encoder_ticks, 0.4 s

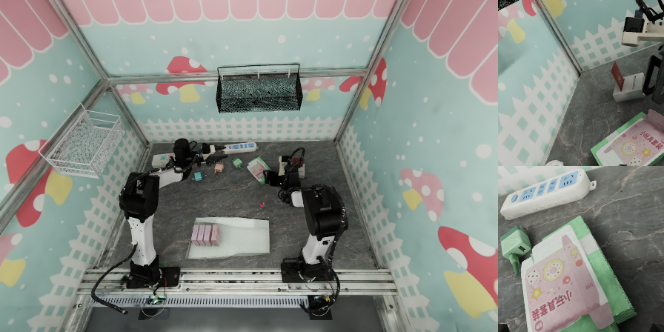R joints 7 99 38 33 -16 20, 432 -206 81, 81 37 -45, 18 -89 -42, 82. L joints -16 123 79 40 63 32, 476 23 199, 21 -98 -3, -86 -17 -48, 34. Camera -152 -93 922, 60 0 -80, -3 -100 -2
2127,3172,2479,2425,1865,2276,82,1871,3450,2950,2509,2764,2414,34

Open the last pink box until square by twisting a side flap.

2133,3171,2479,2438,1867,2092,83,1881,3446,2938,2576,2773,2395,34
